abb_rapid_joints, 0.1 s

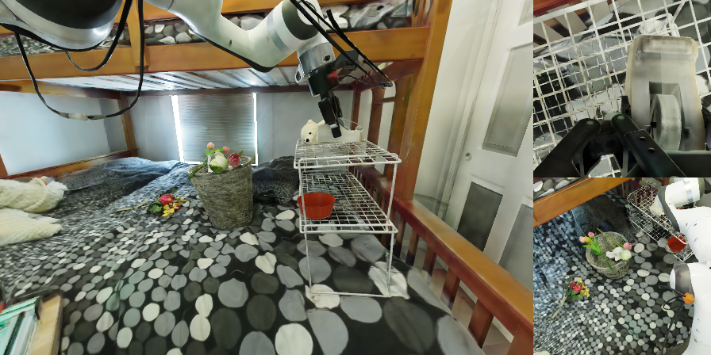R joints 0 35 2 -61 -19 107 -107, 782 -57 418, 20 -30 -93, -92 -38 -8, 50. Camera 241 -387 476, 61 73 -30, 76 -64 -1
MoveAbsJ [-0.2,35.1,2.1,-60.7,-19.2,107.2,-106.9], vmax, fine, tool0;
g_MoveTo 50.5;

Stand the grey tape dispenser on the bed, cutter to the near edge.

MoveAbsJ [0.3,35.4,1.7,-58.9,-20.0,106.1,-106.9], vmax, fine, tool0;
g_MoveTo 10.1;
